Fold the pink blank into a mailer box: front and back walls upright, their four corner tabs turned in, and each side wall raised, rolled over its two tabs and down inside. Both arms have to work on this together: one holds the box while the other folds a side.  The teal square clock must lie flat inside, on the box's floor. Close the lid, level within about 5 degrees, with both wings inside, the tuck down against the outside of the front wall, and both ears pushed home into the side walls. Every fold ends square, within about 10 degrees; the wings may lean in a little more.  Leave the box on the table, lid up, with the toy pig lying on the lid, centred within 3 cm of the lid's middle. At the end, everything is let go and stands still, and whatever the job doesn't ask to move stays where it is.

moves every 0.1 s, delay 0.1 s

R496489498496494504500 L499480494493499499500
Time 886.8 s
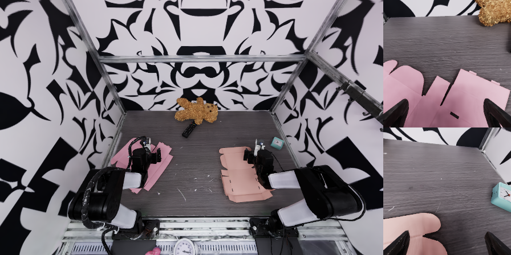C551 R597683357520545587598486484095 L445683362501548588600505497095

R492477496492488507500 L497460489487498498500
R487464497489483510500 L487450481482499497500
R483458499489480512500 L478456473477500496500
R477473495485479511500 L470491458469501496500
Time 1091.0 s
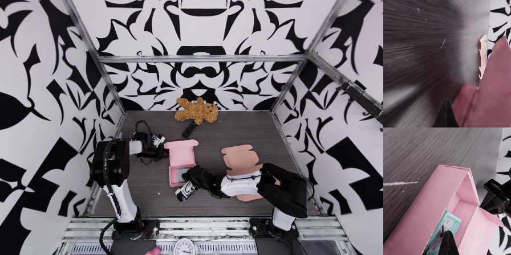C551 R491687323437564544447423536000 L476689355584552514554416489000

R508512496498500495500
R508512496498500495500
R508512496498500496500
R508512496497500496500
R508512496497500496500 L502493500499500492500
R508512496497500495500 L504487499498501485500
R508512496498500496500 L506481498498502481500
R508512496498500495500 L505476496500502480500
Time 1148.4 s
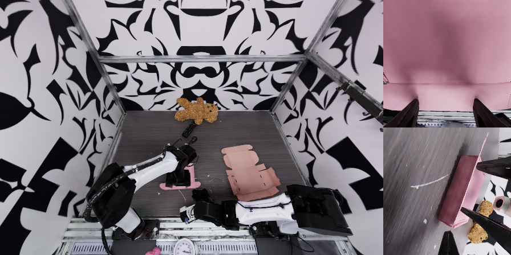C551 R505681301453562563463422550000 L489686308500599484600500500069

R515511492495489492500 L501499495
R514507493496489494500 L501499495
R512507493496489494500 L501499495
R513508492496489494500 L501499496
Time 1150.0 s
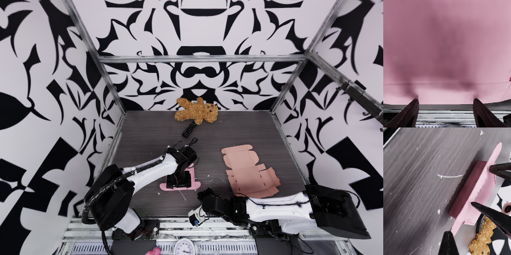C551 R511683299450570550449429548000 L490686307502599485600499501069

hold
hold
hold
hold
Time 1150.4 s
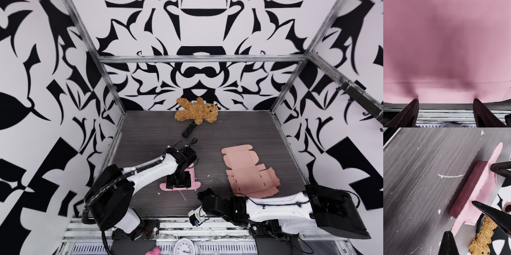C551 R511683299450571550449429548000 L489686307501599485600499501069

hold
L498492500505499495495
L495484500511498489495
L488483502515498483495
L484487508516499479495
R503495507499493499500 L480494513516500478495
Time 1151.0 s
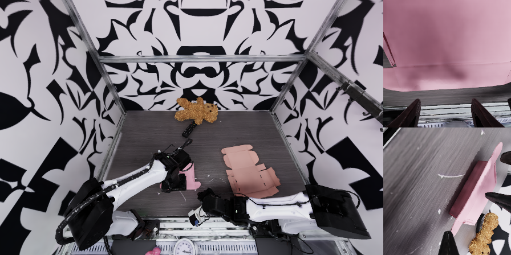C551 R511683299450571550449429548000 L484681304513599495599487503062

R506490514498486497500 L480497515516502478495
R507490519497480496500 L484497515517505477495
R505494517496476494500 L486495515519507476495
R499501504496478494500 L495495514515508482495
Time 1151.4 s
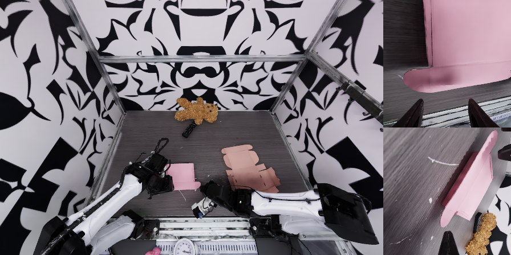C551 R514679306448572546445430546000 L474682304530595506595469506056

R494502502497479495500 L498495513514509483495
R491500504497481497500 L499496514514510484495
R491500509497483498500 L495498512513508484495
R493501508498487498500 L499495512513509487495
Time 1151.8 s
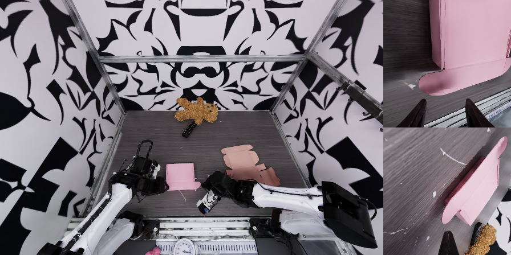C551 R516680309446576535435435540000 L470682305544589512589455502050

R492502500498489499500 L502493512513509488495
R492501495498492500500 L501494512512509489495
R492500497498494500500 L498496511512507489495
R493500499499496500500 L498496510511507490495
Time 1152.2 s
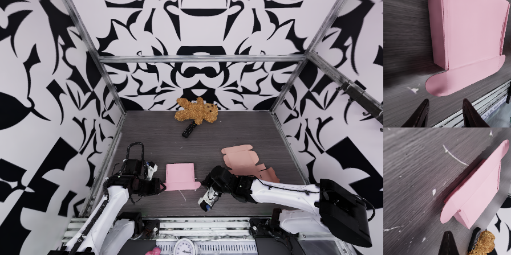C551 R515681310444577530432436535000 L468682306553583516584446496043

R494500500499497500500 L498497509511507490495
R495500500 L498497509510507490495
R497499500 L500497508509506492495
L502496506508505494495
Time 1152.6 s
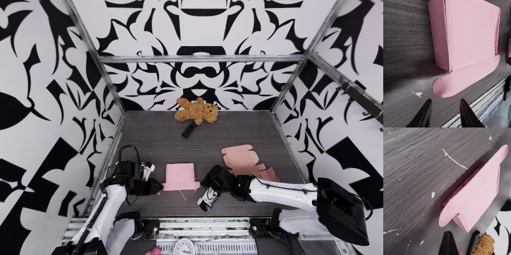C551 R514681310443577528430437534000 L465683306560577519579440492035

L504495506507504496495
L503495507506503497495
L502495507505502497495
L502495507505502497495
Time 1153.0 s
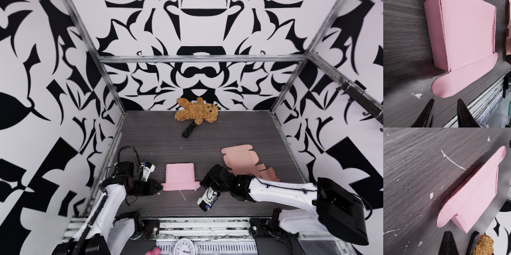C551 R514680310443577528430437534000 L466682306562576519578439488028

L501496507504501498495
L501497506503501498495
L500498505502500499495
L499498504502500500495
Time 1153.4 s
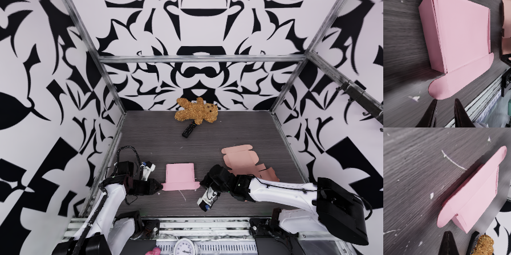C551 R514680310443577528430437534000 L467682307564574520577437486022

L499498503501500500495
L499499502501500500495
L500499502500500500495
L500499502500500501495
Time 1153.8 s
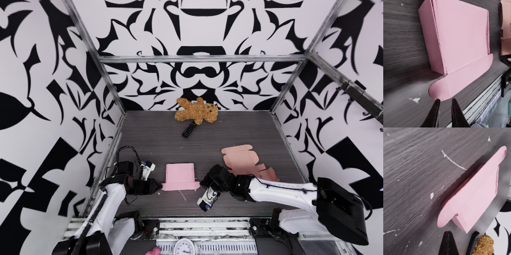C551 R514680310443577528430437534000 L467682307565574521576437485015

L500499501500500501495
L500499501500500501495
L499499501500499501495
L499499501500499500495
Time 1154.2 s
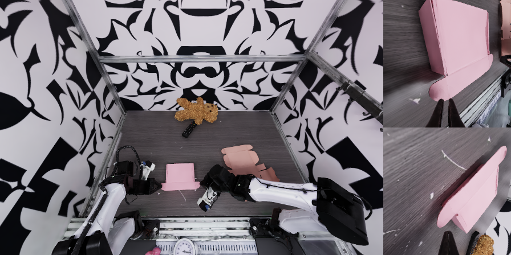C551 R514680310443577528430437534000 L466681308565573521576437485007

L499500500500499500495
hold
hold
hold
hold
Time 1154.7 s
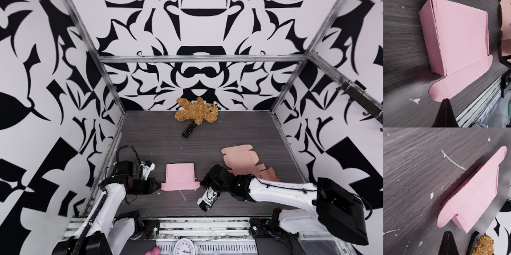C551 R514680310443577528430437534000 L466681308565573521576437485000

L500500499500500500508
hold
R498507502 L500506503500501500500
R496513504 L499511506499503500500
R496516505 L500515505
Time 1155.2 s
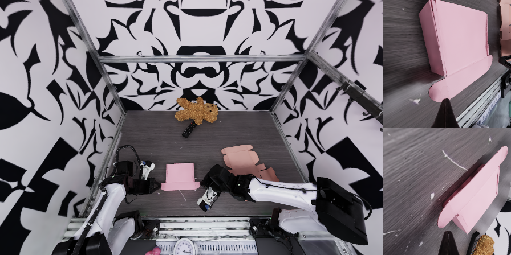C551 R514682310444578527430438534000 L466681308564573522576437485000

R496514504 L500516503
R495511503501500503500 L502514502502502501500
R496512500 L504515499
R499511499 L504514497
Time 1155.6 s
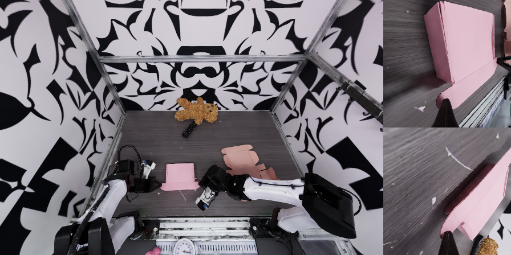C551 R512686312444578528430437535000 L466685310565573521576438483000

R499511497 L505513496
R497509497 L505512497
R497510497 L506512496
R497511497 L506512496
